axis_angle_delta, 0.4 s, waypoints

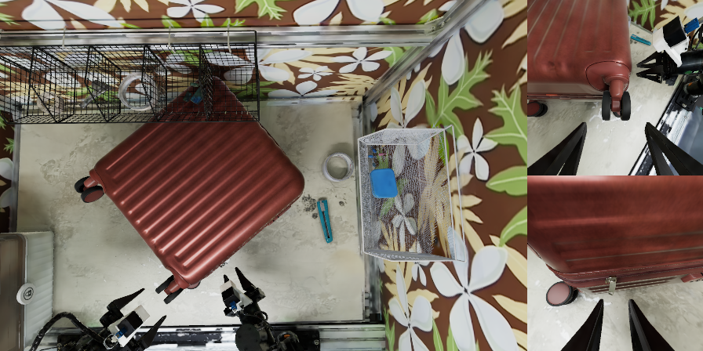R 235 -150 129, 75 45 -48, 51 -86 0, 31. L 196 31 238, 45 -55 -70, -77 -64 1, 75. Camera 449 -241 933, 7 0 -100, -2 -100 0

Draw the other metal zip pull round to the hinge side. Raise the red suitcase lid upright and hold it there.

right position: 1.5 1.0 -0.4; rotation: 0.61 -0.76 0.23 2.2; gripper: 3.0
left position: 1.3 -1.8 -3.0; rotation: 0.94 -0.34 -0.09 1.1; gripper: 7.6
